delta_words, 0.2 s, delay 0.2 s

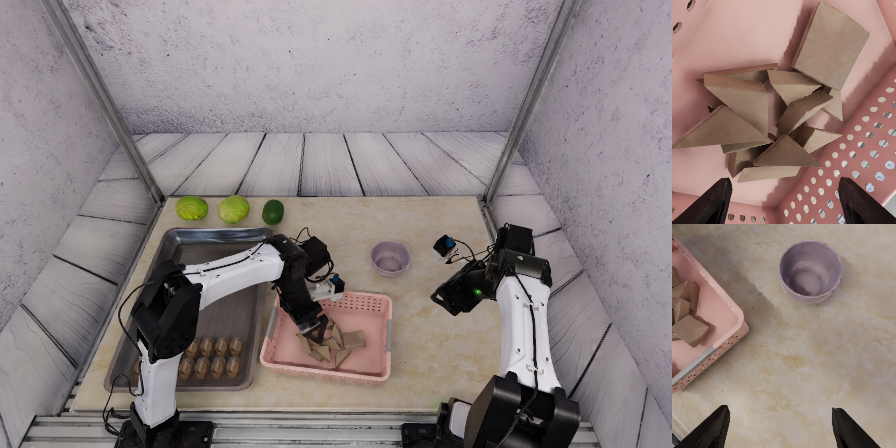R 238 697 430, -36 83 43, 77 0 63, 70. L -74 811 392, 23 93 -27, 52 -35 -78, 73. Camera 887, -1 74 67, 100 2 0

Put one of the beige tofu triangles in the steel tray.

R close 1 L right 4 down 11 near 5 tipaway 0 open 1
